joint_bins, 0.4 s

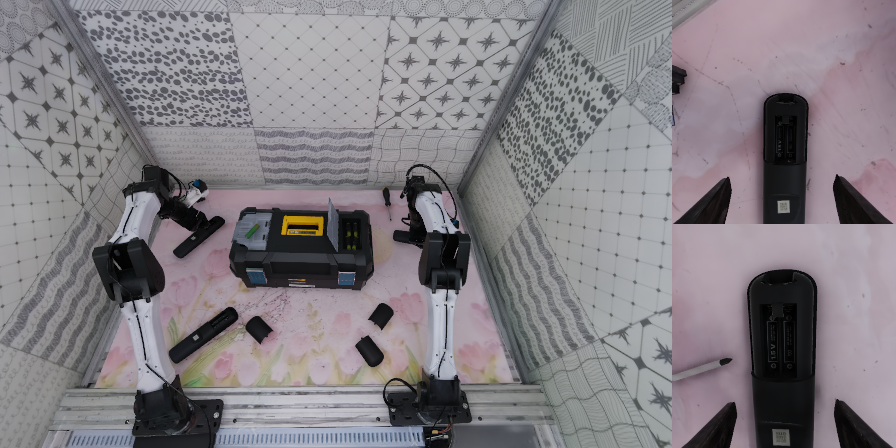R joints -4 145 131 -70 19 100, 503 -390 34, 4 -33 -94, -96 23 -12, 69. L joints 11 142 133 -61 18 45, 555 368 82, 36 -24 -90, -59 -81 -2, 70. Camera -86 -51 896, 60 -4 -80, -3 -100 2

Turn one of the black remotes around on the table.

128 127 123 132 128 128 194 130 134 135 120 123 132 194
